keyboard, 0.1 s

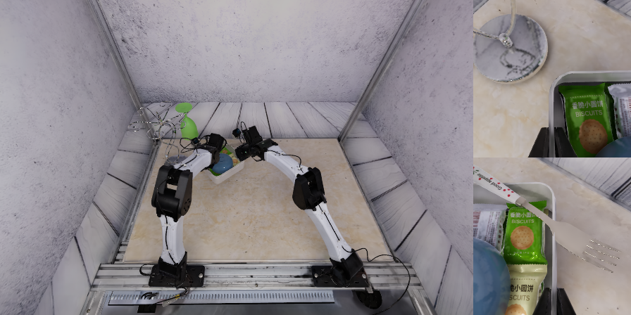R 11 768 690, -46 73 51, 78 5 63, 4. L -173 767 623, -40 77 49, 78 1 62, 4. Camera 882, 0 76 65, 100 0 0

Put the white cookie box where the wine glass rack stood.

R> x4 L> a1 x4
